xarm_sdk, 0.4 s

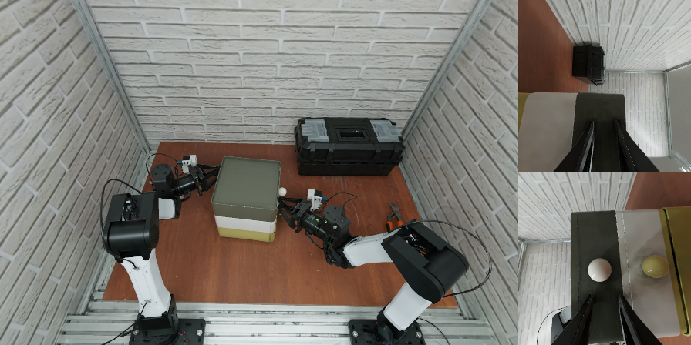R 334 -18 172, 63 77 -7, -5 -5 -100, 31. L 453 200 188, 50 -86 -1, 2 0 100, 30. Camera -122 59 880, 64 0 -77, 1 -100 1
right.set_servo_cartesian([334.1, -18.1, 171.5, -94.0, 0.8, -39.5])
right.set_gripper_position(291)
left.set_servo_cartesian([452.6, 199.6, 188.3, 90.7, 0.9, 30.3])
left.set_gripper_position(281)

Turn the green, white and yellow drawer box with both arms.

right.set_servo_cartesian([328.5, -46.8, 183.4, -91.4, -14.1, -30.7])
right.set_gripper_position(278)
left.set_servo_cartesian([445.0, 224.9, 184.2, 90.8, 1.6, 24.7])
left.set_gripper_position(277)
